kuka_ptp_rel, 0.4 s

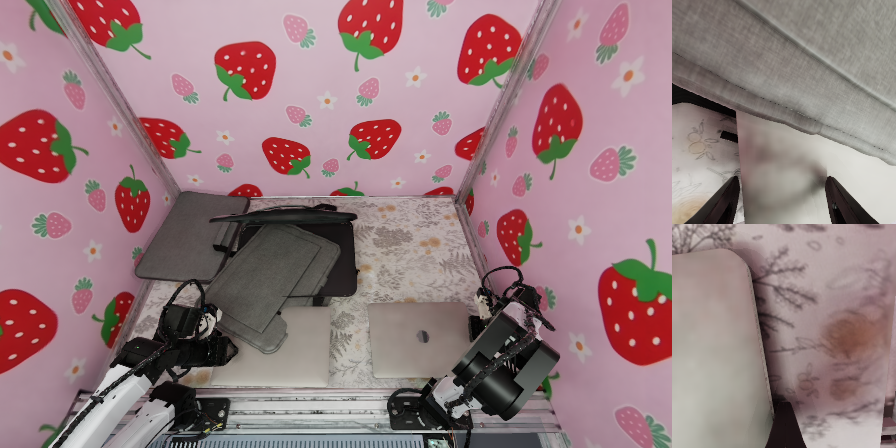R joints -47 87 44 -40 -8 -41, 190 -482 14, 19 0 -98, -12 -99 -2, 0. L joints -14 40 27 -58 14 -18, 134 228 64, 26 -33 -91, -4 -94 33, 62. Camera -92 -88 879, 63 1 -78, 0 -100 -2

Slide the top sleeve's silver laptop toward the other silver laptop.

R: PTP_REL {A1 1.22, A2 -0.46, A3 -0.49, A4 -1.24, A5 -1.28, A6 1.37}
L: GRIP(61.8)
